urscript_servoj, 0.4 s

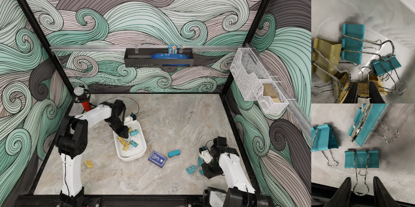R joints -13 63 31 -58 -3 -30, 140 -326 41, 2 5 -100, 31 -95 -4, 32. L joints -19 121 91 -61 19 27, 352 123 45, -13 -30 -95, -70 -64 30, 19. Camera -134 -60 893, 66 0 -75, 0 -100 0
servoj([-0.2217, 1.0947, 0.5492, -1.0143, -0.0532, -0.5247]) # right
rq_move(169) # right
servoj([-0.3379, 2.1200, 1.5801, -1.0575, 0.3259, 0.4701]) # left
rq_move(203) # left

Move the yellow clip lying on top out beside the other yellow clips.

servoj([-0.2158, 1.0565, 0.7542, -1.2602, -0.0528, -0.5178]) # right
servoj([-0.3069, 2.0449, 1.6716, -1.1645, 0.3300, 0.4947]) # left
rq_move(255) # left
